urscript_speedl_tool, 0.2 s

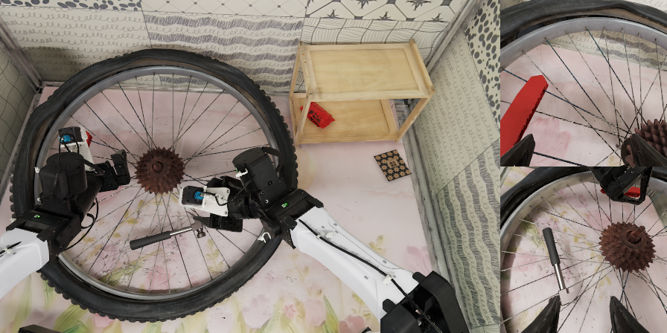R -73 695 281, -78 60 19, 5 -24 97, 50. L -302 708 394, 0 49 87, 98 -18 11, 93. Camera 881, 3 88 47, 100 -4 0

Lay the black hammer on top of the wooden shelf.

speedl(in_tool([0.067, -0.069, 0.177, 0.49, -0.03, -0.37]), a=5) # right
rq_move(117) # right
speedl(in_tool([0.000, 0.000, 0.000, 0.00, 0.00, 0.00]), a=5) # left
rq_move(0) # left
